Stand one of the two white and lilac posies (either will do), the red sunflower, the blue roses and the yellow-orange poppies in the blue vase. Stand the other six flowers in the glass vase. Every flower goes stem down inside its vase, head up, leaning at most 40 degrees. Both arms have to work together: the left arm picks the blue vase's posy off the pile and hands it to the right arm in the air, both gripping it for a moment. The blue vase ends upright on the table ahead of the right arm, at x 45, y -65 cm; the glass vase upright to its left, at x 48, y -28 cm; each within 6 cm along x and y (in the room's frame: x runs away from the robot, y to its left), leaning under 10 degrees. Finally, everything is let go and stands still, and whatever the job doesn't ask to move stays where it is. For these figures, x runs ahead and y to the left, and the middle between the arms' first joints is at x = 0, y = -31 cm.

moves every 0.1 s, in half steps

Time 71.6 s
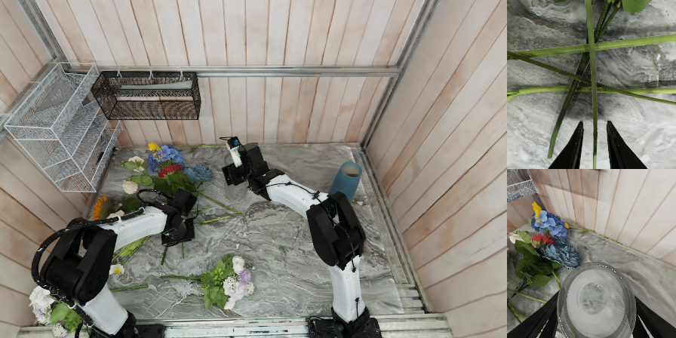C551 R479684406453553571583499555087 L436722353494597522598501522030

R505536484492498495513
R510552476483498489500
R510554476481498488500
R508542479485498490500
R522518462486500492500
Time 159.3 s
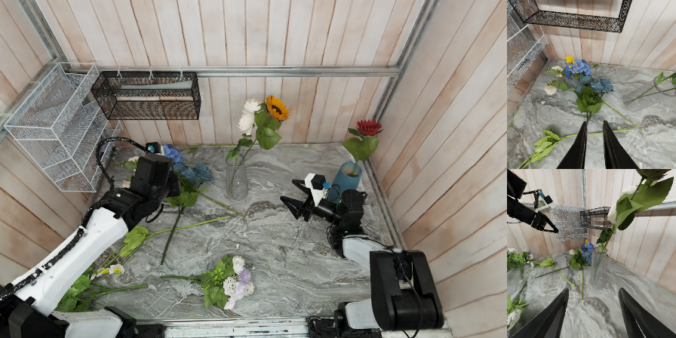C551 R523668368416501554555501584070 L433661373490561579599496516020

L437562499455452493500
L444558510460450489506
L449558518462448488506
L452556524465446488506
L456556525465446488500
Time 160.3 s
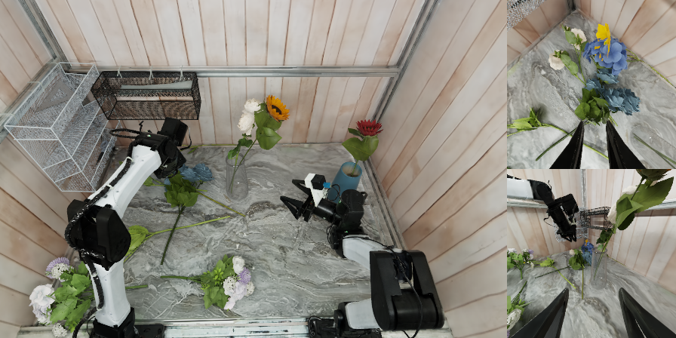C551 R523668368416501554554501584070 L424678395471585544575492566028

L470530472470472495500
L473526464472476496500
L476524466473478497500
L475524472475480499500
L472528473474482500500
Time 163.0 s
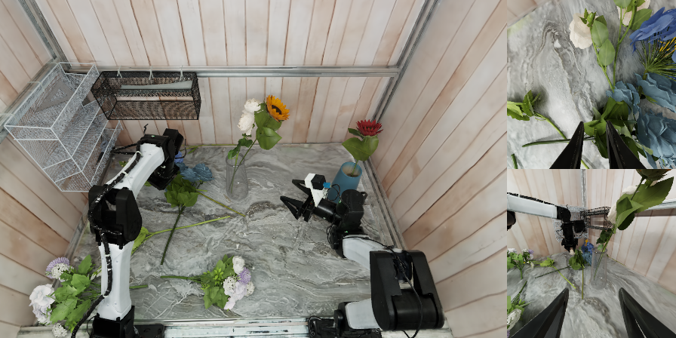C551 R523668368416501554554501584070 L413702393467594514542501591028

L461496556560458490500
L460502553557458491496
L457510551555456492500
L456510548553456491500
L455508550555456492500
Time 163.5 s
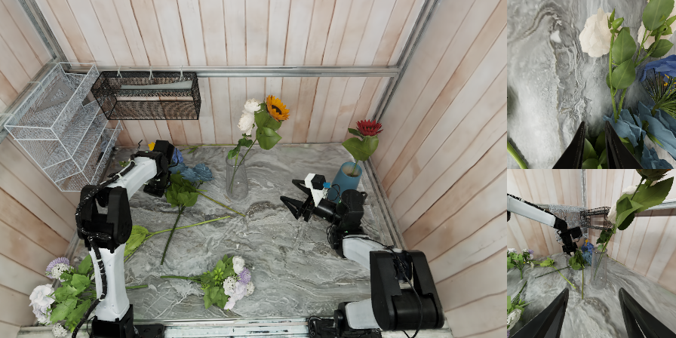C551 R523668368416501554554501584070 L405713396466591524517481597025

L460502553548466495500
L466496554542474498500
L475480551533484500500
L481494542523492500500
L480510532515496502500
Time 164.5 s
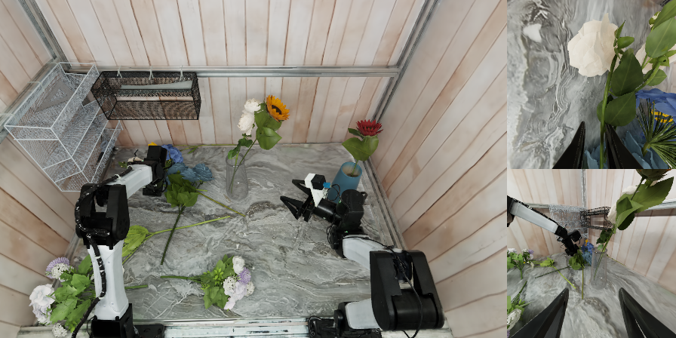C551 R523668368416501554554501584070 L398720404464587535502463593025

L488514519
L488516519
L487516520
L492510521
L494502517505504503500
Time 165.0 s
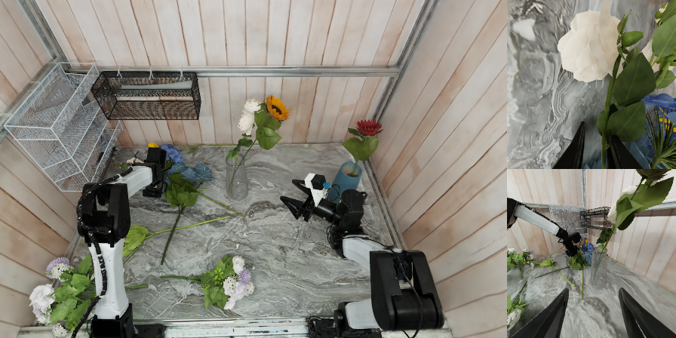C551 R523668368416501554554501584070 L397723405464587535501463593025

L497498517506504501500
L497500517
L495500516
L496500514
L496500510
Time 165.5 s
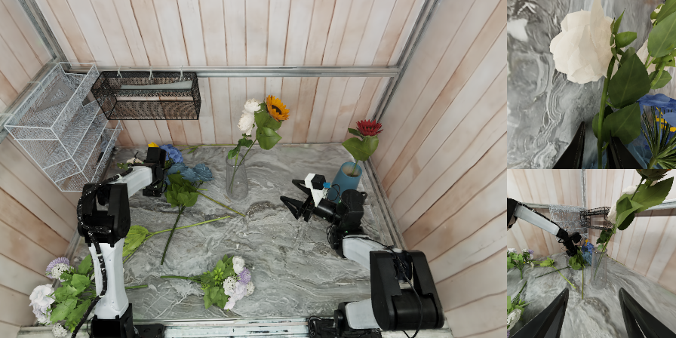C551 R523668368416501554554501584070 L396723406464586537502462592025

L497500508
L500500504
hold
hold
hold
hold
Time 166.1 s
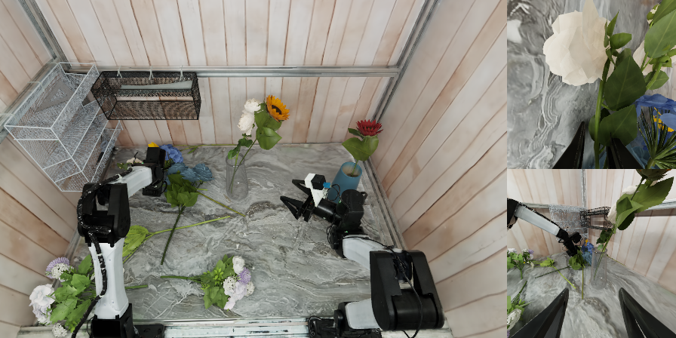C551 R523668368416501554554501584070 L396723407464585538503461592025

L501500498498500499476
L503500499498500499476
L503500499498500499492
hold
hold
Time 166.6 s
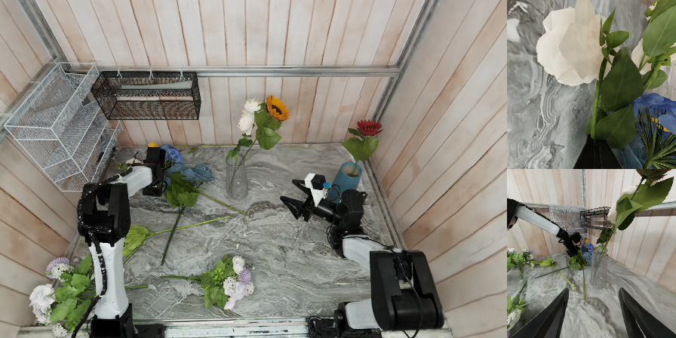C551 R523668368416501554554501584070 L396723407464585538503461592000

hold
L504480519499510509500
L506462539499520516500
L505440541505520527500
L499424528509514534500
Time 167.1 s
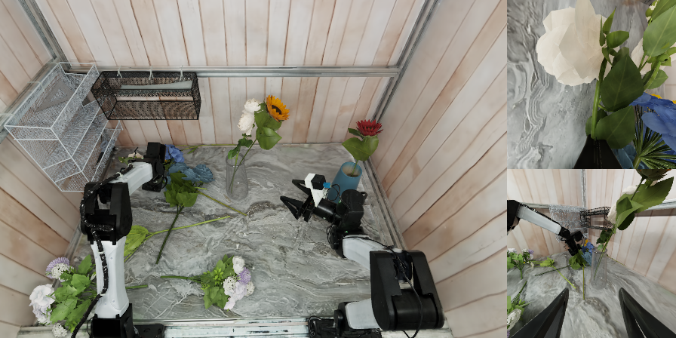C551 R523668368416501554554501584070 L396720411462584539511462592000

L492414497514502542500
L488396481521492546500
L481376469529484549500
L474356470535478550500
L470350472539476550500
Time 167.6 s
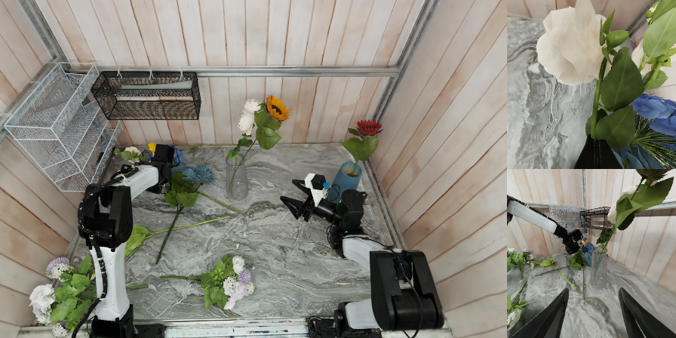C551 R523668368416501554554501584070 L395710406443571541519463591000

L470352469542474550500
L468362468546478547500
L463362472554482546500
L460362477562488544500
L457362482566492541500
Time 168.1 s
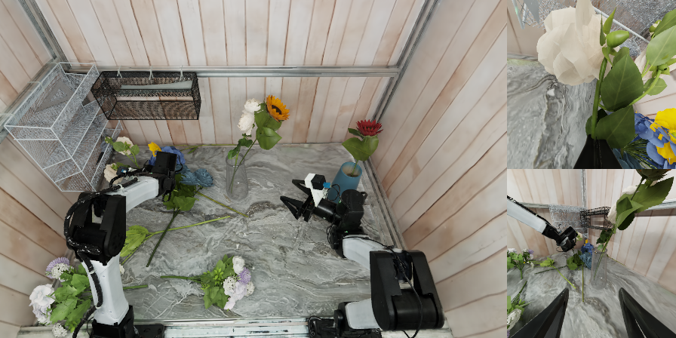C551 R523668368416501554554501584070 L392699399427550547525455586000

L461360490566496541500
L461358494562496544500
L461348502551496546500
L461336506542494550500
L470356503535494538500
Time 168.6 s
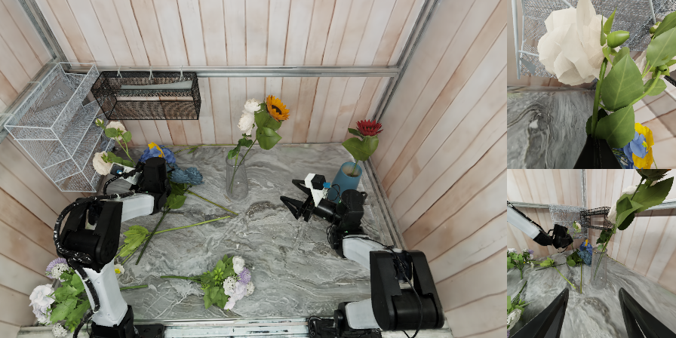C551 R523668368416501554554501584070 L387686400422520559542447574000

L477362495529490532500
L482370487523488531500
L484366476519480526500
L488360467518474521500
L491354461518468513500
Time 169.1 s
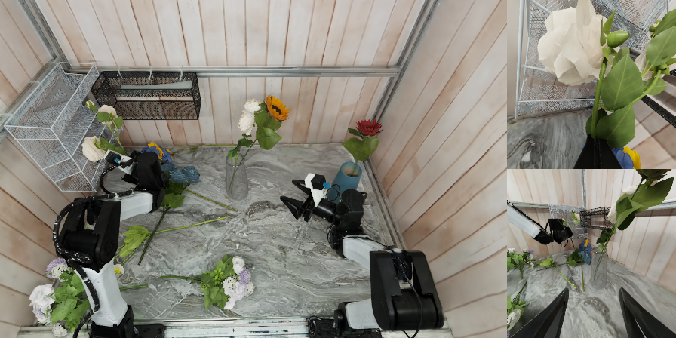C551 R523668368416501554554501584070 L383668400415501553546453575000

L495352455519466512500
L496378457519474507500
L502408463517486503500
L502436471516492501500
L503444476517496499500
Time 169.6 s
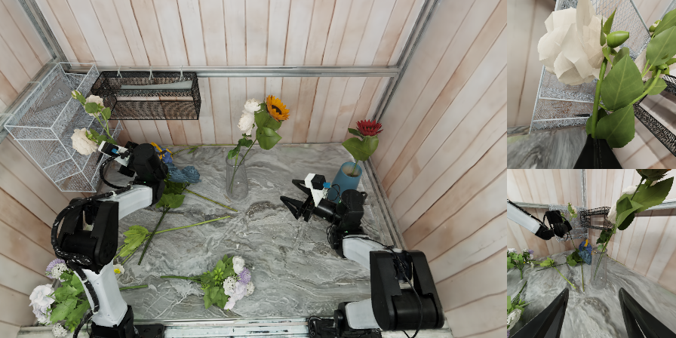C551 R523668368416501554554501584070 L382658397409496541539456581000

L504446479518498497500
L504446482518500497500
L505452484518502497500
L504466490513502499500
L502488497
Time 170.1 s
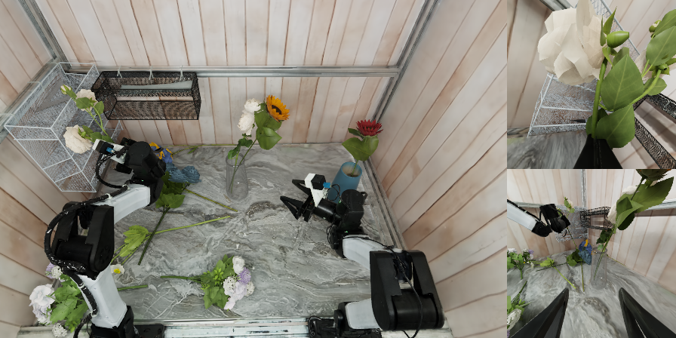C551 R523668368416501554554501584070 L382650394409493540538448577000

L501504503
L502508504
L502508504
L502508504
L501508503
L501508503
L501506503
L501506503
L501508503
L501506503
L526482474501508503500
L552458443503514507500
L575434415507520507500
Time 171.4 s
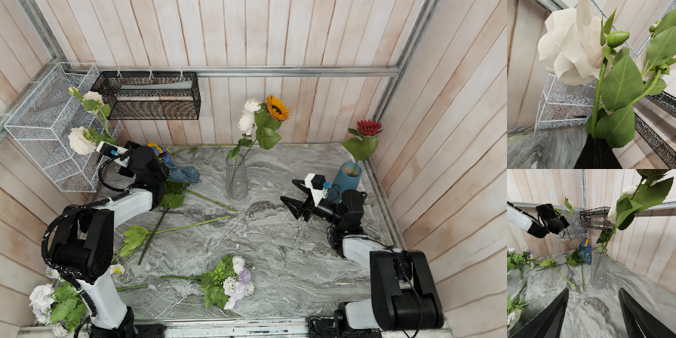C551 R523668368416501554554501584070 L388650391411493545543452577000

L578404402517522506500
L571396398520520506500
L565406397517518506500
L566416409514520508500
L564416420513522510500
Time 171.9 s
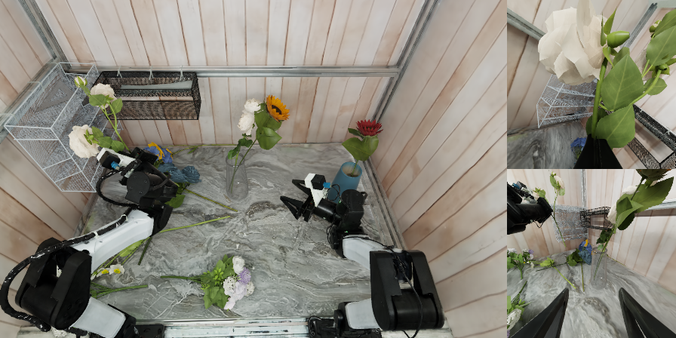C551 R523668368416501554554501584070 L406631373421484560558447562000

L563408440514528511500
L563402457515532514500
L567404480514538518500
L573404501517544522500
L581414522517548525500
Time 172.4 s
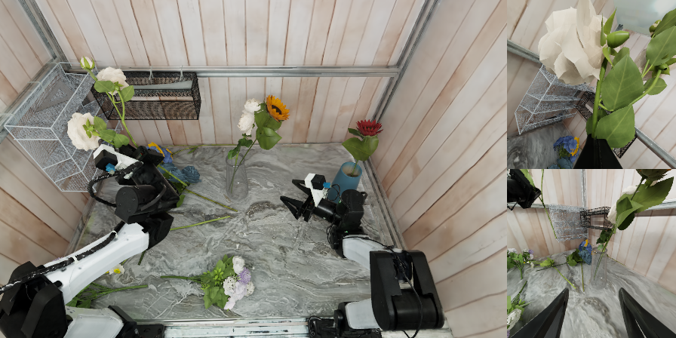C551 R523668368416501554554501584070 L417616366434475571570445545000

L585426534518552523500
L589442546518554523500
L592450553520556522500
L594460561521556520500
L599472569522556518500
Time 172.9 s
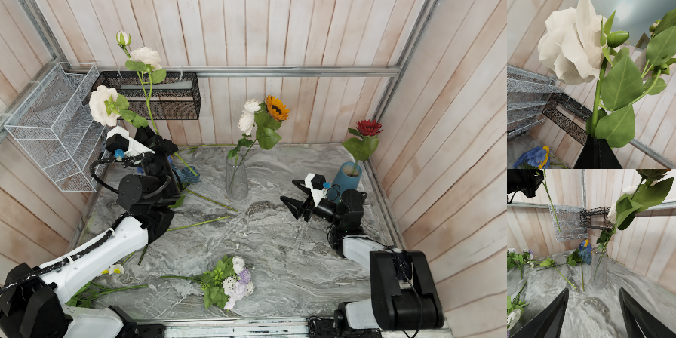C551 R523668368416501554554501584070 L433605374464459584587452514000

L575486557517544515500
L573486553516542512500
L571476549519544512500
L562470544519540507500
L566478546518540509500
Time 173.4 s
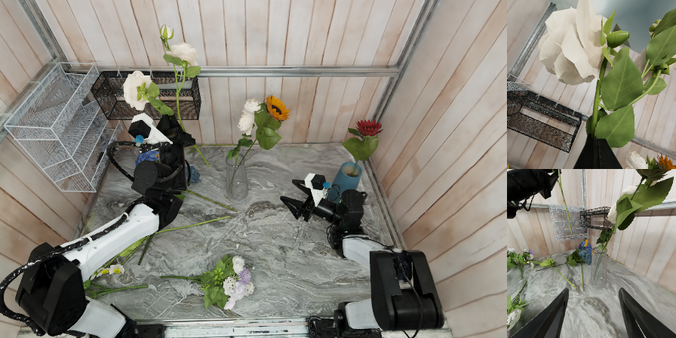C551 R523668368416501554554501584070 L445605384486452587591460493000

L571480549518540509500
L567480547517538506500
L568482545519538507500
L566482541520538506500
L564480538520538506500
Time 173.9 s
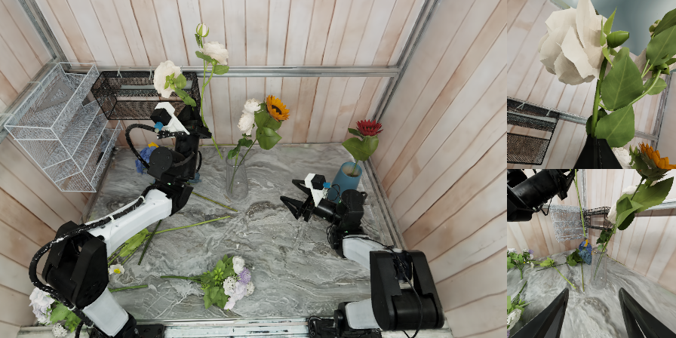C551 R523668368416501554554501584070 L458605395508448585590467472000

L543478522518528502500
L534476514517524499500
L527472510517522499500
L526474511518520497500
L520480513515518498500
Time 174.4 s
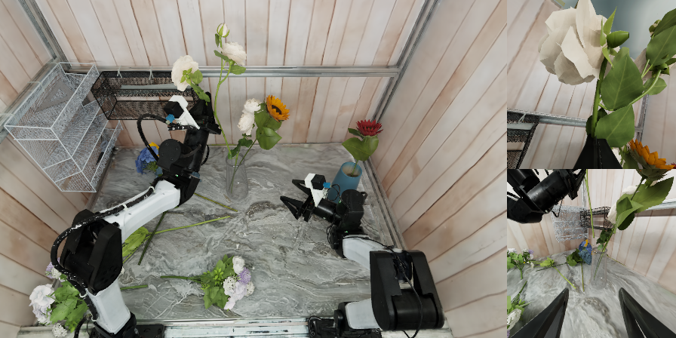C551 R523668368416501554554501584070 L468606401523445580586473457000

L515484510514516497500
L510480506512514496500
L507478504513512494500
L507478504513510494500
L506480506512510496500
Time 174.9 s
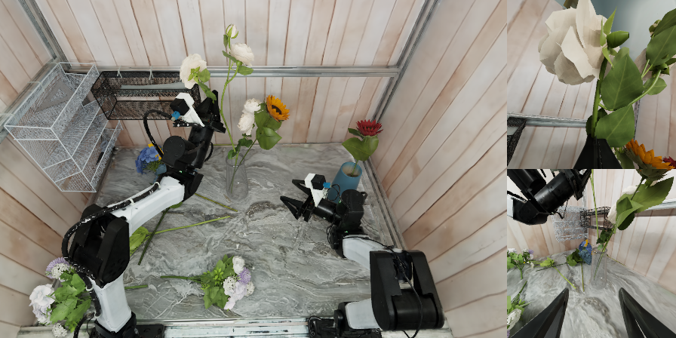C551 R523668368416501554554501584070 L472606404529444577583475451000

L502482504512508496500
L497482501510506495500
L492480497510504495500
L489480498510502492500
L488480497510502492500
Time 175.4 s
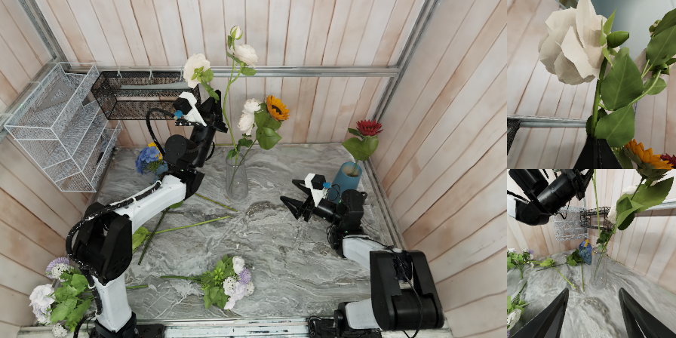C551 R523668368416501554554501584070 L474606404531443576582477449000

L488480497510502492500
L489484498508502495500
L492488497505502496500
L498492496
hold
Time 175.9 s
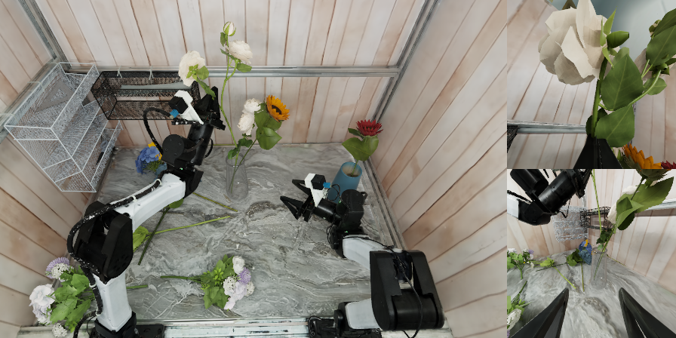C551 R523668368416501554554501584070 L472604404530439574581476447000

hold
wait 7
L490530494502498501507
L479556489504496500500
L469578485506496501500
L474586489507496500500
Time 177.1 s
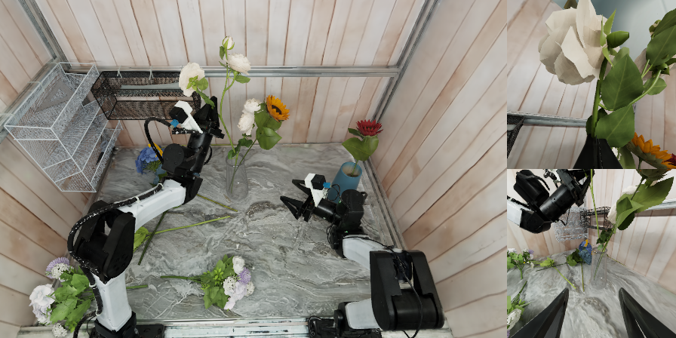C551 R523668368416501554554501584070 L470612403530440574582476447000

L480580490510496499500
L497584493508498498500
L505588496506498499500
L510586499502498501500
L512584500
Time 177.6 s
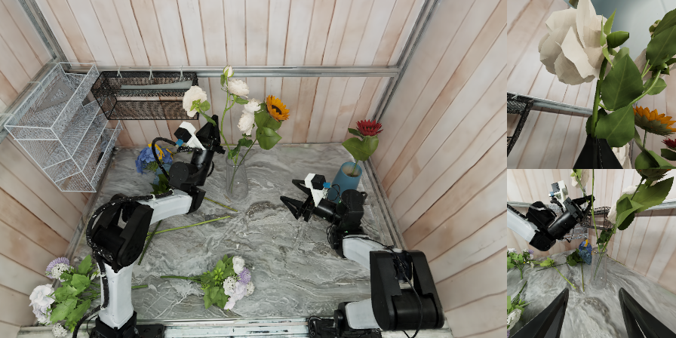C551 R523668368416501554554501584070 L470629404530439573582477447000

L511582505493498503500
L514586511486500503500
L515588517481500504500
L515590521476502504500
L514592523473502505500
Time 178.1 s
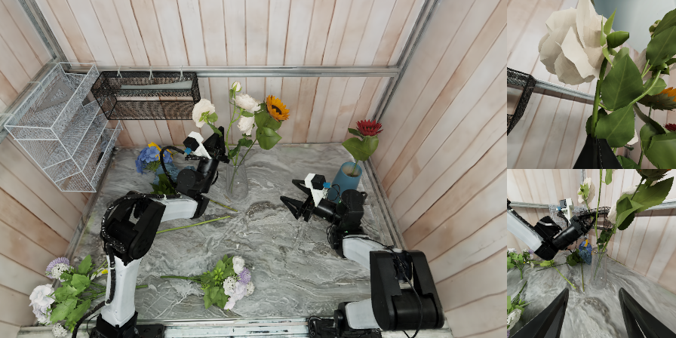C551 R523668368416501554554501584070 L473642407532445577582475448000

L514590523473502505500
L513584520475502506500
L510568514479500503500
L510560511482500503500
L509552508485500502500
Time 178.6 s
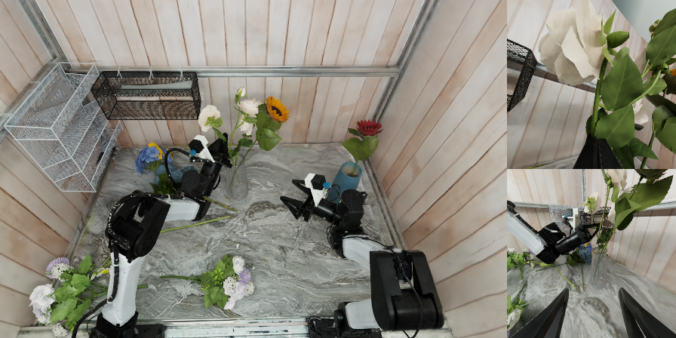C551 R523668368416501554554501584070 L475651410535453581581472449000

L506554509483500504500
L505552510483498504500
L504548509486498503500
L505546508486498503500
L505546508487498501500
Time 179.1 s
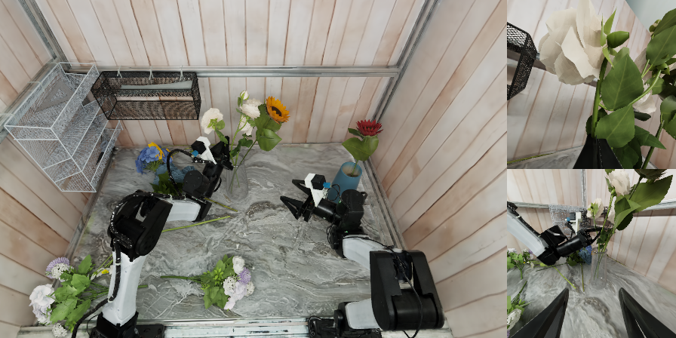C551 R523668368416501554554501584070 L476656412536458583581470450000

L505542508487498501500
L502534504490498501500
L501528503492498502500
L501524503494498501500
L499522502494498501500
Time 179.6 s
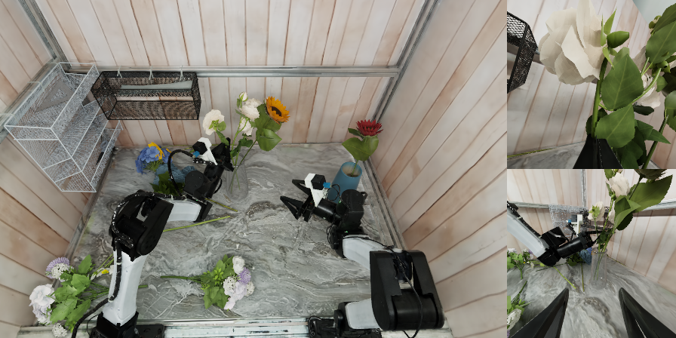C551 R523668368416501554554501584071 L477658412536460584581469450000

L499522502494498501500
L499520502494498501500
L499520502494498501500
L499518502
L500514500
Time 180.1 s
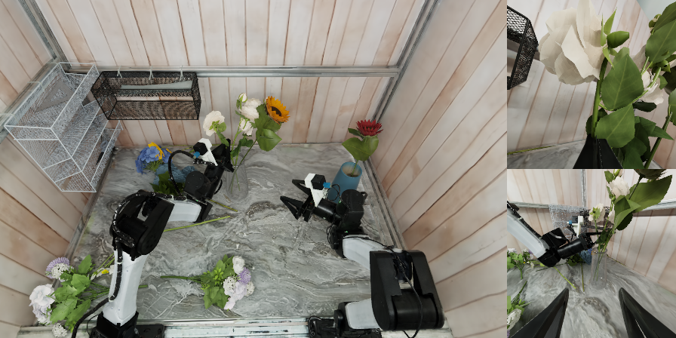C551 R523668368416501554554501584071 L477660413536461585581469451000

L500510500
L500506500
L498506499
L498504499
hold
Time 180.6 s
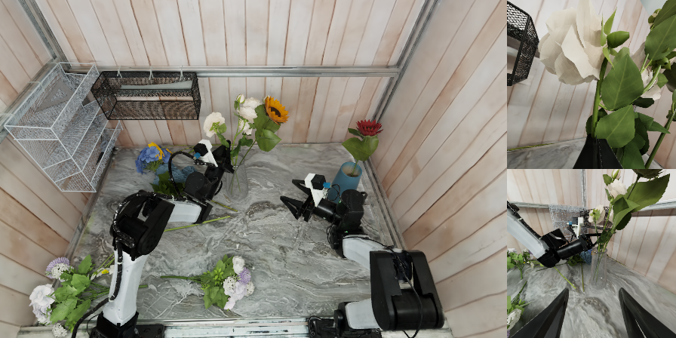C551 R523668368416501554554501584071 L477661412536462585582468452000

hold
hold
hold
hold
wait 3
L500496500501500498522
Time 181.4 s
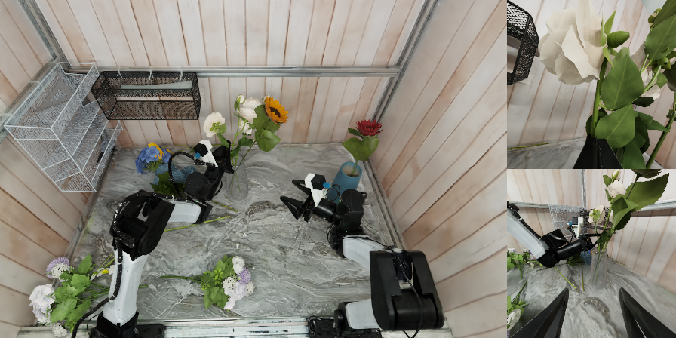C551 R523668368416501554554501584071 L477661412536462585582468452000

L500496500501500498522
L500496500501500498513
L500496500
hold
hold
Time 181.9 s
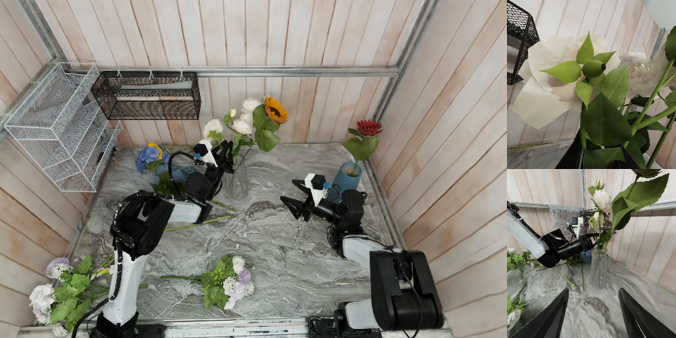C551 R523668368416501554554501584071 L476661412536462586582468452022

L489494472
L477490446
L467484420
L472462431507500497500
L468434426512500496500
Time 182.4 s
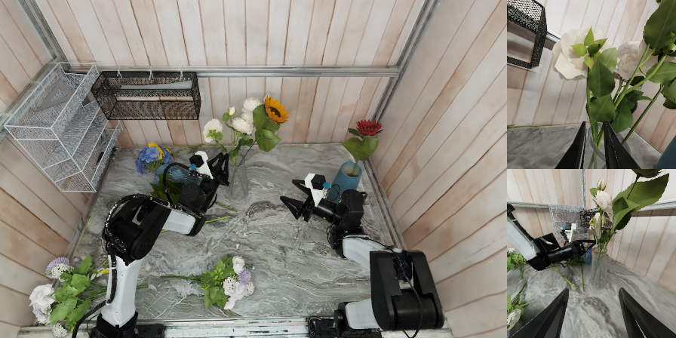C551 R523668368416501554554501584071 L473669405537470588583467454022

L463426420512500496500
L457434414511498497500
L452438418502498504500
L448448425494496510500
L441462435481496519500
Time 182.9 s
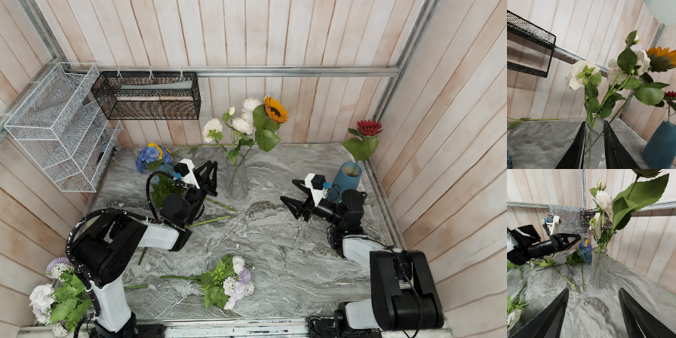C551 R523668368416501554554501584071 L466662390537472589583467455022

L443476448471496527500
L441500463463494533500
L443526467452496539500
L447546467446498542500
L447556464442498544500
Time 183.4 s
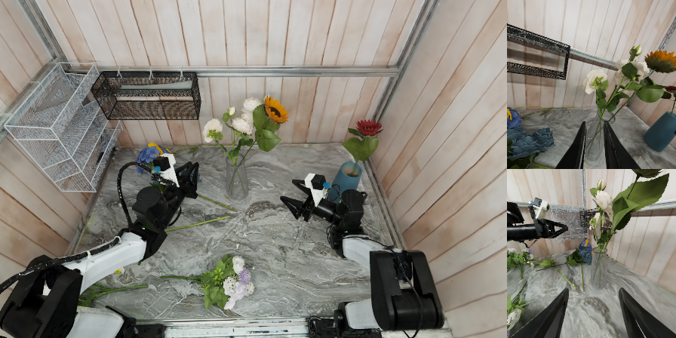C551 R523668368416501554554501584071 L452655380534496594590473466022

L446552462442500544500
L446536459444500540500
L443526455447500540500
L442526450448500538500
L441530447446500537500
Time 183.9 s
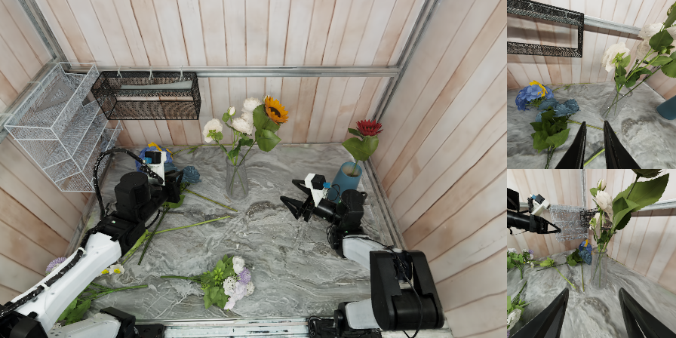C551 R523668368416501554554501584071 L442657375529529591596484475022

L441532444446502537500
L442534442446502534500
L443534441445504532500
L444542442444506529500
L448552444441506527500
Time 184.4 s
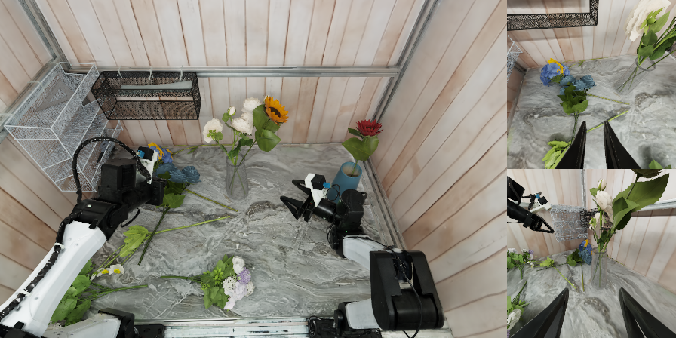C551 R523668368416501554554501584071 L430660368518559579598496481022

L451562443440508524505
L453562443441508519505
L453562443440510517505
L457560445442510513500
L462556448446510511500
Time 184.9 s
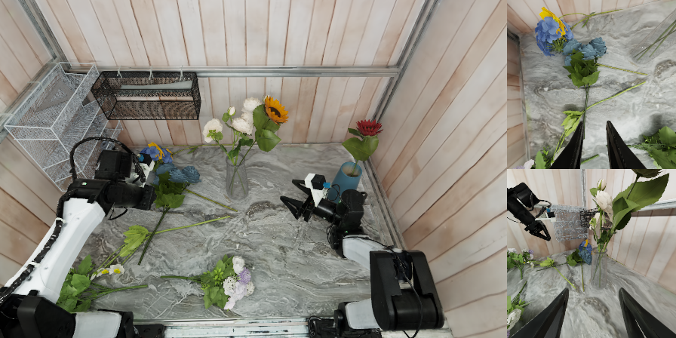C551 R523668368416501554554501584071 L420671362509585552598502480029

L469548448450510509500
L475538454458510507500
L484520462470508503500
L486516465475506503500
L489512469477504502500
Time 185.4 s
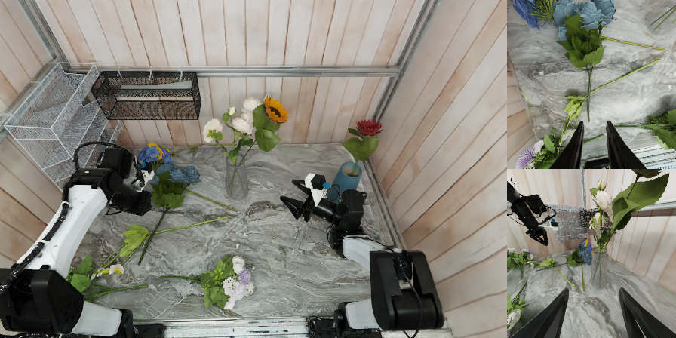C551 R523668368416501554554501584071 L415680357506595530597502476029

L486512473479504503500
L484514473479502503500
L483512475480502502500
L483510475482502503500
L483510475481502504500
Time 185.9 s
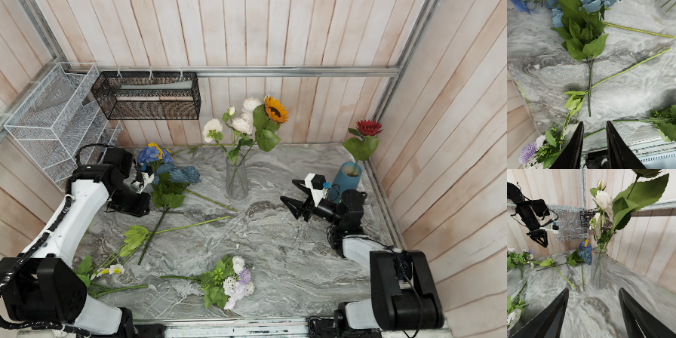C551 R523668368416501554554501584071 L413682355505597522597501475029

L487506475483502504500
L489502479487502501500
L491498480490500501500
L492496483492500502500
L493496484492500502500
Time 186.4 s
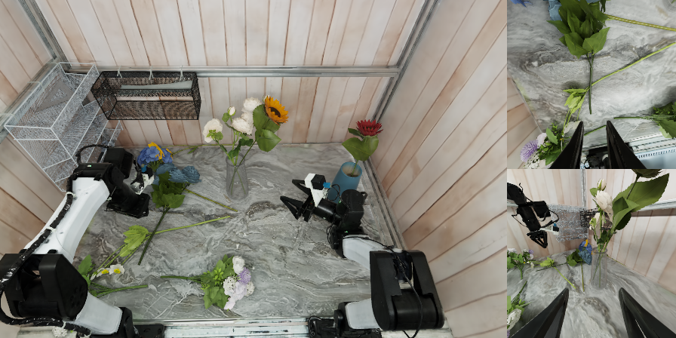C551 R523668368416501554554501584071 L412683354504598519597501475029

L493498484493500500500
L495500485493500500500
L496500488
L499500494
hold
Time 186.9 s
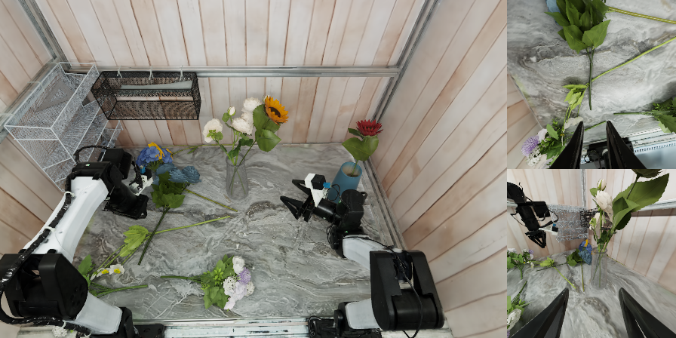C551 R523668368416501554554501584071 L411683352504599515597500474029

hold
hold
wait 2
L499530506504502500500
L498558511507504500500
L497586512508504498500
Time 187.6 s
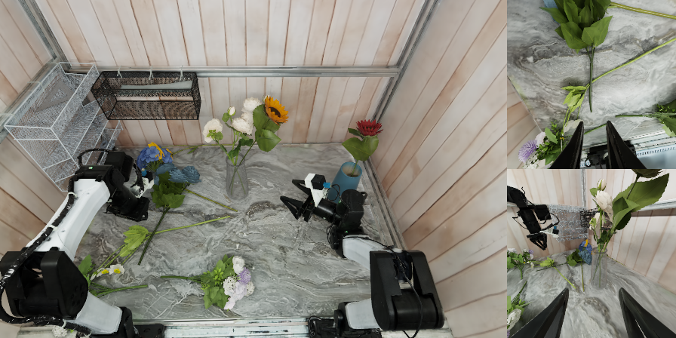C551 R523668368416501554554501584071 L411689352504599514596500474029

L497566512511504497500
L500562523517504496500
L500564531520506494500
L502580527520508494500
L504562524518506494500
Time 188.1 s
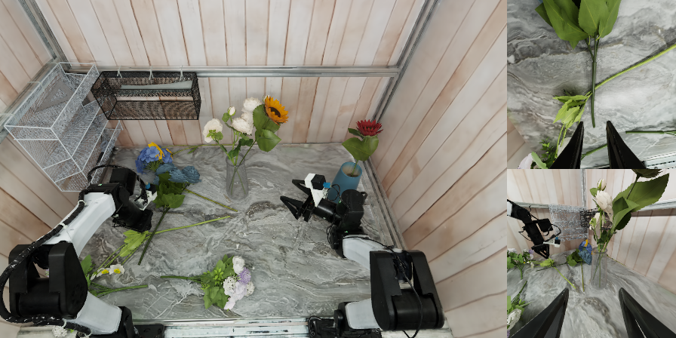C551 R523668368416501554554501584071 L409704353505598517596500472029

L507562530518506494500
L509564534516506493500
L507564526513506494500
L510560522510504495500
L511548524509502496500
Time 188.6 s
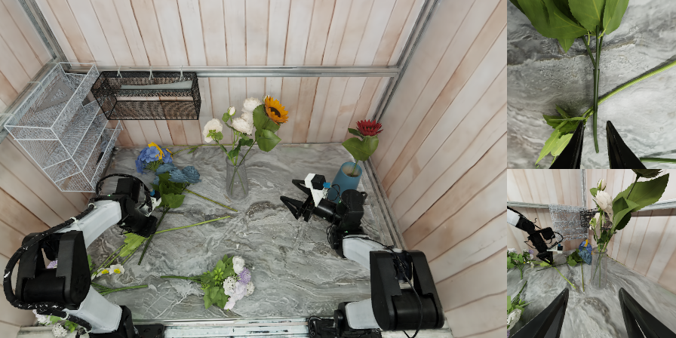C551 R523668368416501554554501584071 L409715356506597522595501470029

L511540524508502495500
L512530515506502494500
L514528508505502496500
L514526504505502496500
L514528504
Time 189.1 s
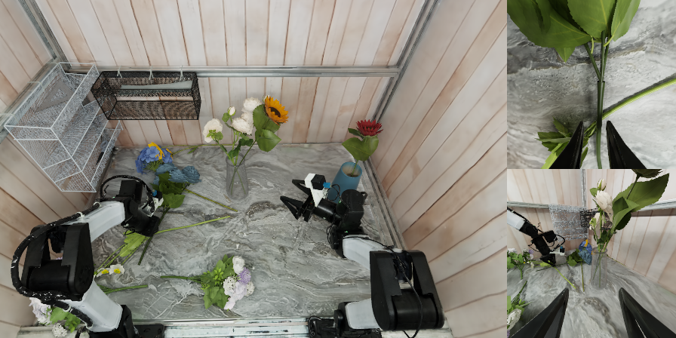C551 R523668368416501554554501584071 L409720359506597524595502470029

L513528501
L515528502
L513528501
L514526500
L514520497
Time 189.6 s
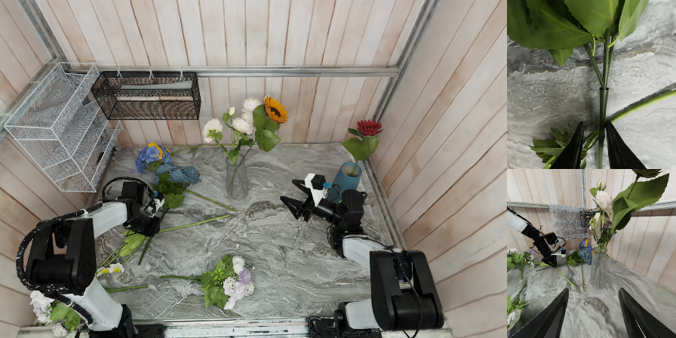C551 R523668368416501554554501584071 L409723361506597525595502470029

L513516494
L513516491
L513516491
L513516491
L513516491
